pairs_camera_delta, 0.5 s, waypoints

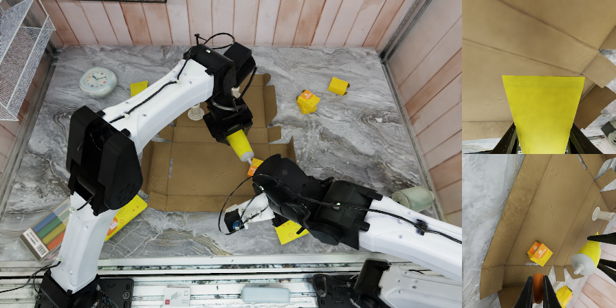R 65 79 621, -33 -6 94, -39 -90 -19, 11. L 12 -44 704, 25 49 83, 89 -46 0, 47. Camera 702, 3 -45 -89

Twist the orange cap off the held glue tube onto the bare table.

R: position x=+22 y=+65 z=+12 rotation rx=-23.8 ry=+17.1 rz=+3.2 grip=-11 | L: position x=-7 y=+35 z=+23 rotation rx=+3.3 ry=-2.8 rz=+25.3 grip=-10
